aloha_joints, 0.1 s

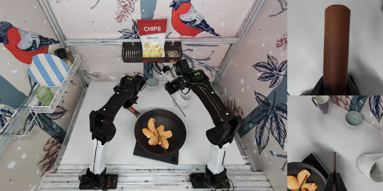R joints 25 112 128 -69 -7 -8, 437 -89 286, 48 36 -80, 58 -81 -2, 4. L joints -28 122 126 -91 -21 -80, 392 162 183, 20 29 -94, 80 -60 -2, 31. Camera -119 51 884, 64 0 -77, -1 -100 -1
[-0.493, 2.130, 2.202, -1.587, -0.362, -1.398, 0.35, 0.433, 1.961, 2.231, -1.201, -0.120, -0.148, 0.04]

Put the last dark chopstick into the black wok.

[-0.493, 2.130, 2.202, -1.587, -0.362, -1.398, 0.27, 0.595, 1.884, 2.012, -1.169, 0.128, 0.196, 0.00]
